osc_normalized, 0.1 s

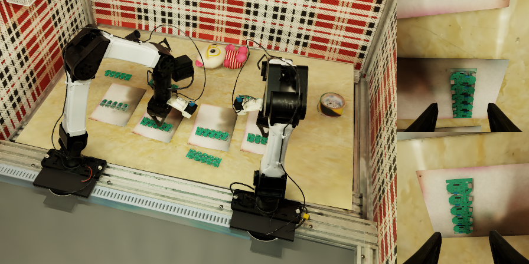R 269 -262 66, 0 1 -100, 100 -2 0, 58. L 239 86 54, -3 4 -100, -100 8 3, 59. Camera -705 -290 1068, 66 18 -73, 26 -97 0

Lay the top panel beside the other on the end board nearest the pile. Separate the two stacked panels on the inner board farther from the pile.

[0.000, 0.000, 0.000, 0.000, 0.000, 0.000, -0.31, 0.002, 0.011, -0.004, -0.003, -0.003, -0.008, -0.34]
